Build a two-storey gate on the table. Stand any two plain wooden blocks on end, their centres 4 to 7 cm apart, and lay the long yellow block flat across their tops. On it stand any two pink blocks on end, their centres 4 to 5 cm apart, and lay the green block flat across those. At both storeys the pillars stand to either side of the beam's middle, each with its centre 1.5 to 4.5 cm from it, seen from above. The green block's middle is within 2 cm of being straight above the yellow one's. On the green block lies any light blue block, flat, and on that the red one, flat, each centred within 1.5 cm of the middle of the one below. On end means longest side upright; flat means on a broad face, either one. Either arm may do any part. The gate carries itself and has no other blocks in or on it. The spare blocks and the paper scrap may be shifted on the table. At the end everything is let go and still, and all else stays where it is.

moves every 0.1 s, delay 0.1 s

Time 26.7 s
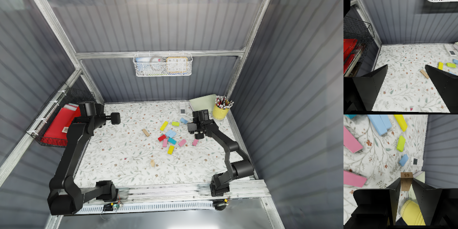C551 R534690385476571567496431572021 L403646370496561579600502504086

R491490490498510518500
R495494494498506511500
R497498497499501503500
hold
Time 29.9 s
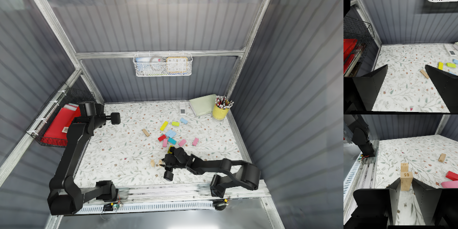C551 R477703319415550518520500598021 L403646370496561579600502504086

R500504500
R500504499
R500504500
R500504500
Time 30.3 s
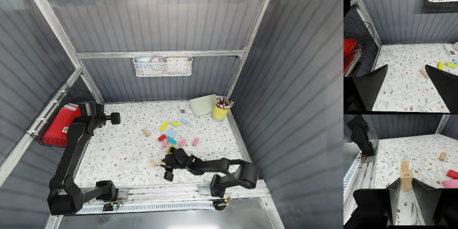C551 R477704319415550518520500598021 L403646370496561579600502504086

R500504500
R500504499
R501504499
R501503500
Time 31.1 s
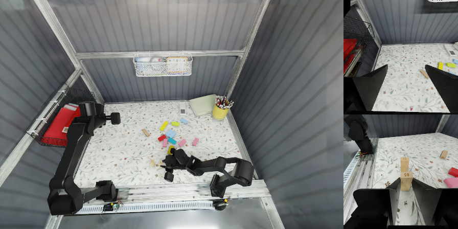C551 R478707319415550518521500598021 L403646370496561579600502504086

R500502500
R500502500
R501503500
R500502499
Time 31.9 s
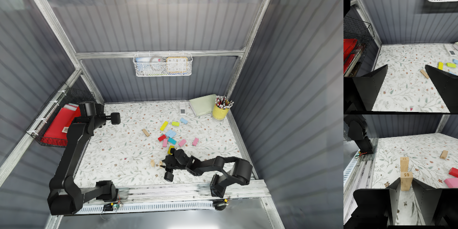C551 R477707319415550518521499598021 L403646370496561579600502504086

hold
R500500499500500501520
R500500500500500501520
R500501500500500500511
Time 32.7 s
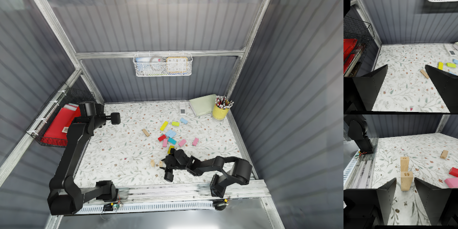C551 R477708319415550518520499598040 L403646370496561579600502504086

R508494498
R516489496500502500500
R518488498495504496500
R516491501490506493500
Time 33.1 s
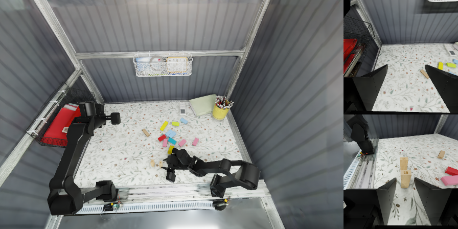C551 R481705319416550519522500598040 L403646370496561579600502504086

R510493502491505494500
R505495502494504496500
R503496501496503497500
R504497502496503497500
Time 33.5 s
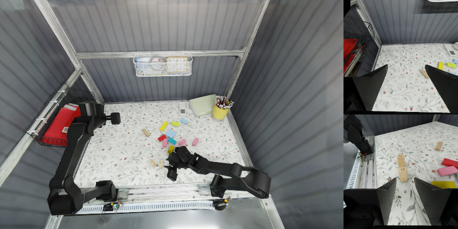C551 R485703319422559518529508595040 L403646370496561579600502504086

R504497502495503497500
R502498501496502497500
R504496502493504495500
R507495503489506493500
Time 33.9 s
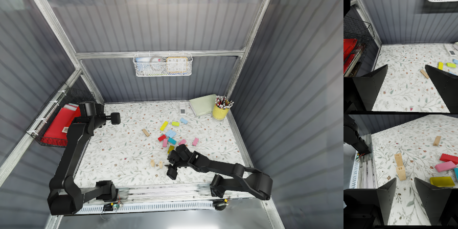C551 R486702320426565518533513593040 L403646370496561579600502504086

R506496503492505495500
R502499501498502498500
R500500499
hold
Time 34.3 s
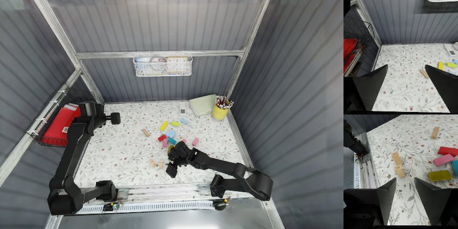C551 R488701320431570516539518590040 L403646370496561579600502504086

hold
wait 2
R500500503499501499500
R503502509496504497500
R505502519492509495500
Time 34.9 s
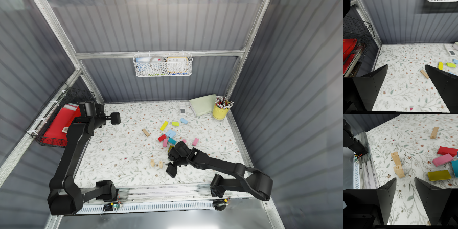C551 R488701322432572517541518589040 L403646370496561579600502504086

R509504527488514492500
R514506533485519490500
R519507538482522489500
R526507543479526488500
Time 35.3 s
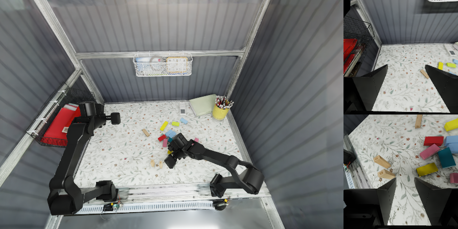C551 R494703335447583516565527571040 L403646370496561579600502504086

R532508544477528488500
R538509542476530488500
R542509539475531488500
R546509535474532488500
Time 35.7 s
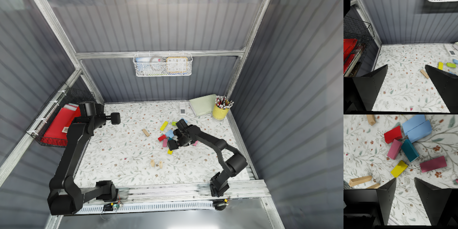C551 R507706351468595504591529529040 L403646370496561579600502504086

R548508530475531489500
R549506525476529491500
R547505519477528492500
R544505514479525493500
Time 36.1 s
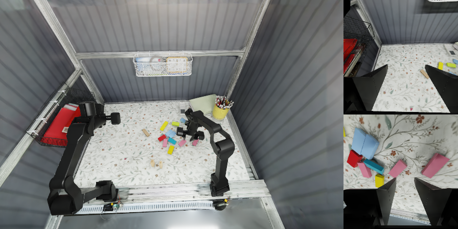C551 R526708362481596482597516480040 L403646370496561579600502504086

R538503510482522494500
R531502506485518495500
R523501503488513497500
R513501501493508498500
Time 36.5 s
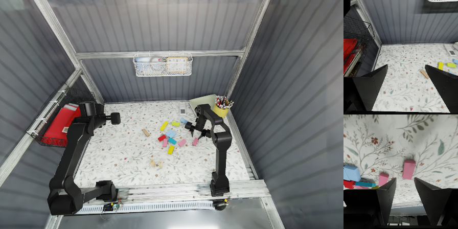C551 R538709366482593468590503456040 L403646370496561579600502504086

R506500501497503499500
hold
hold
hold
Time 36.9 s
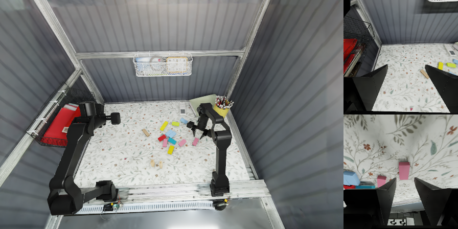C551 R540709366481592465588499452040 L403646370496561579600502504086

hold
L502501502
L507503508498502500500
L515506517495505500500
L524510526493507499500
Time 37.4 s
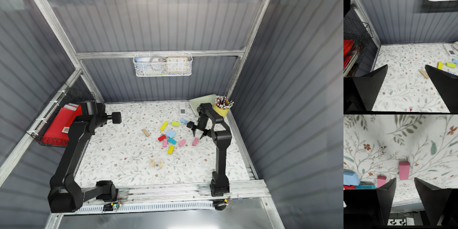C551 R540709366481592465588499452040 L405646372497562578600502502086

L533516532492508499500
L541522536491509500500
L549528538489511501500
L555534537489512501500
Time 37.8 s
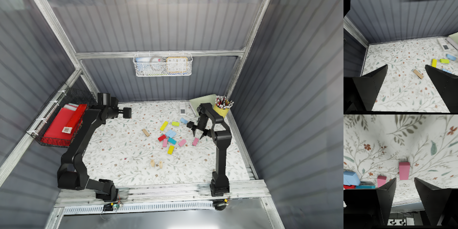C551 R540709366481592465588499452040 L419654385507571570599501490086

L562541534488512502500
L567548529488512502500
L569553522488512503500
L568555516489512503500
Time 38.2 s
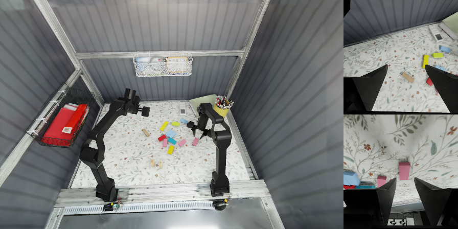C551 R540709366481592465588499452040 L447674400517583553596500470086

L565556508489512504500
L559555501490510504500
L551549496492509504500
L542542494494507503500
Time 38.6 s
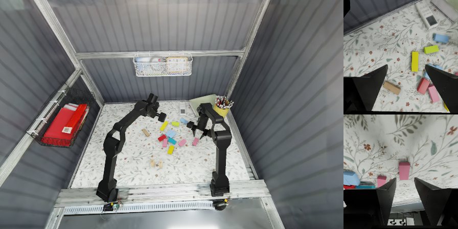C551 R540709366481592465588499452040 L471696401519591538590499457086

L530531495496505502500
L517520496497503502500
L506507498
hold
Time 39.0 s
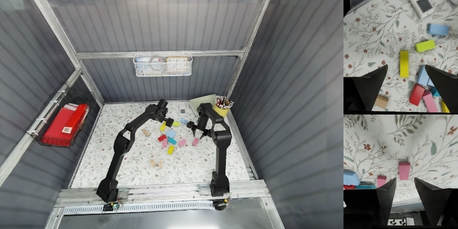C551 R540709366481592465588499452040 L479705400518593533588500452086

hold
hold
hold
L500504501500500499460
L500508502500500500460
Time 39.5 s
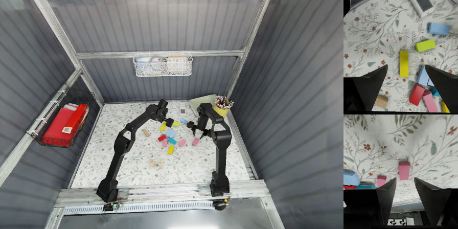C551 R540709366481592465588499452040 L479705400518593533588500452079

L499513503500500500474
L499515503
L500511501500500500509
L499512500
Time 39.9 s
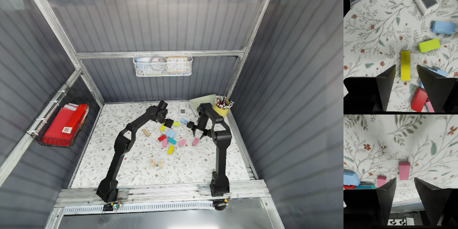C551 R540709366481592465588499452040 L479709401518593533588500453045

L499514500
L500514501
L501514501
L500515500
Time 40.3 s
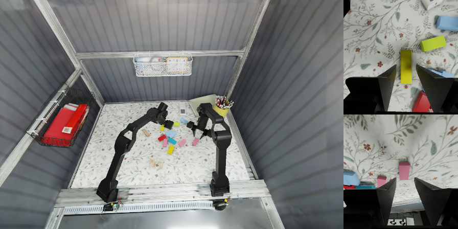C551 R540709366481592465588499452040 L479714401518593533588500453044

L500512500
L500509500
L500505500
L500504499
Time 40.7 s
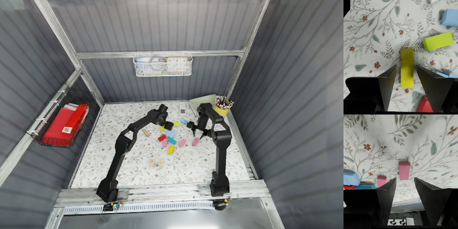C551 R540709366481592465588499452040 L479718401518593533588500453044

L499503500499500500475
L499502500499500500475
L500500501500500500489
hold
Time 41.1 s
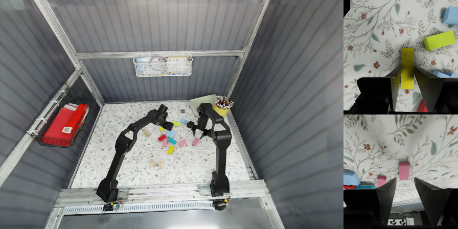C551 R540709366481592465588499452040 L479719401518593533588499453025

L500501500500500500495
L500501500500500500495
L500490499500500500505
L500479499
L497472487500501500500
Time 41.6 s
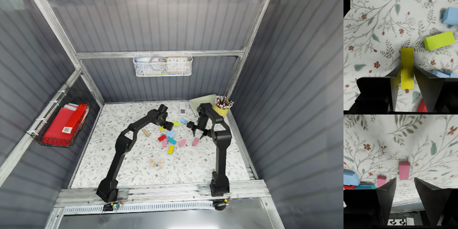C551 R540709366481592465588499452040 L479717401518593532588499453025

L496470475
L498483480
L499495493
hold
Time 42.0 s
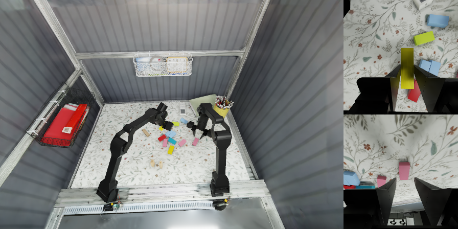C551 R540709366481592465588499452040 L479708394519593532587499451025

hold
hold
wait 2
L501498497500503500500
L503495487500508501500
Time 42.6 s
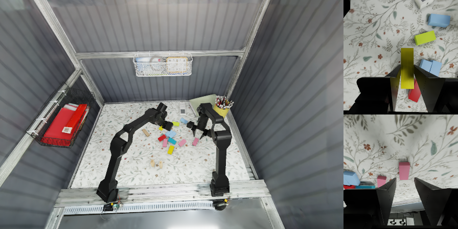C551 R540709366481592465588499452040 L478708394519593532587499452025

L504491473499514502500
L505488459498521503500
L503486448498527503500
L501486439499531502500
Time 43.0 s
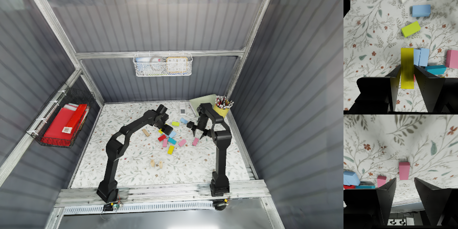C551 R540709366481592465588499452040 L480703382523594526575500433025

L498487431499534501500
L493488427499535500500
L489492426500535500500
L486496428500534499500
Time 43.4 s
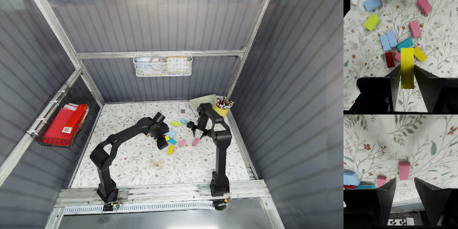C551 R540709366481592465588499452040 L479698355532594512536499407025

L484499434500532498500
L483501441500529498500
L484502451501524498500
L487502464501517498500
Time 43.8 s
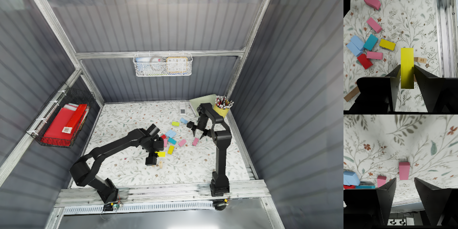C551 R540709366481592465588499452040 L473697327536593496490499400025

L492502478500510498500
L497501492500504499500
hold
hold
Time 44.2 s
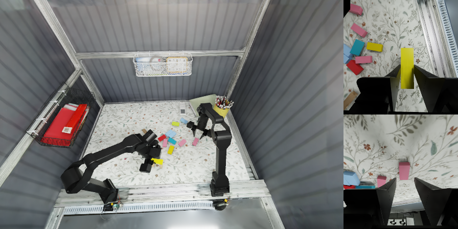C551 R540709366481592465588499452040 L471697321537593493482500402025

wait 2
L500502500
L500504501
L500505500
L500504500
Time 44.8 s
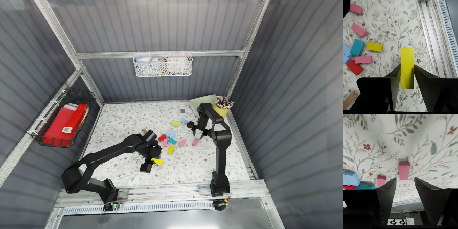C551 R540709366481592465588499452040 L471698322537592493482500402025

L500504500
L500504500
L499504500
L499503499
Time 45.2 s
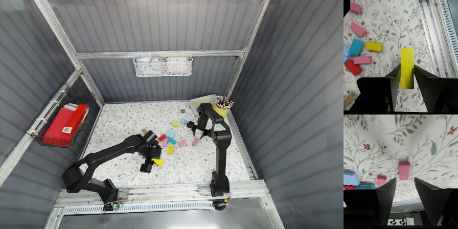C551 R540709366481592465588499452040 L471699322537592493482500402025

L500503499
L500502500
L500502500
L500503500
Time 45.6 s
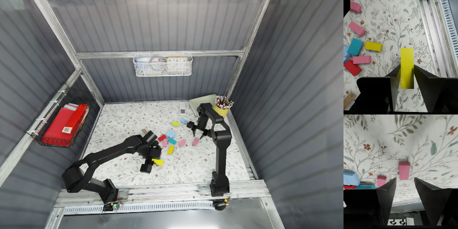C551 R540709366481592465588499452040 L471700322537592493482500402025

L499503499
L500500500
hold
hold
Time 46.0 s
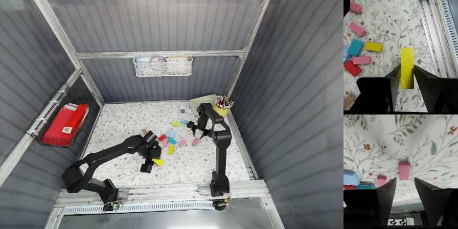C551 R540709366481592465588499452040 L471700322538592493482500402025

hold
hold
L500501500500500500520
L500500500500500499520
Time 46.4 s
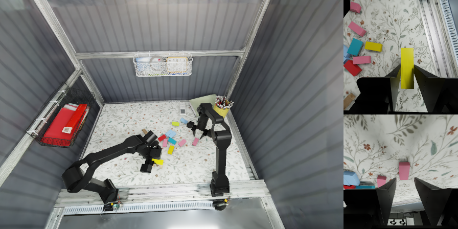C551 R540709366481592465588499452040 L471700322538592493482500402029

L499501500500500500512
hold
hold
hold
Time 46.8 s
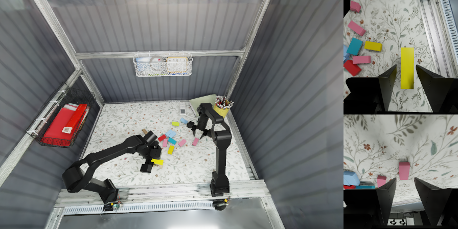C551 R540709366481592465588499452040 L471701322537593493482500402044

hold
L500493500
L500486499
L493480504500497499500
L484480508500493499500
L488488507500495500500
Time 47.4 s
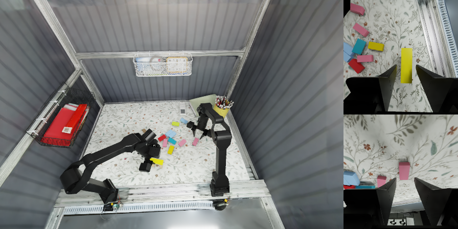C551 R540709366481592465588499452040 L468694323538592494486500401044

L496496502
hold
hold
hold
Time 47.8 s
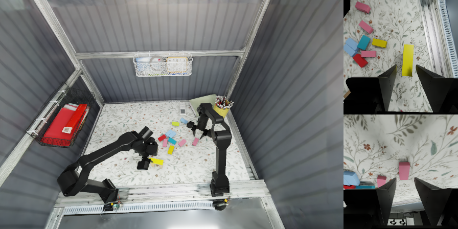C551 R540709366481592465588499452040 L467693324538592495487500401044

L498499503501497500500
L492497512501491500500
L484492523502481500500
L475488533502472500500
L466484538503465499500
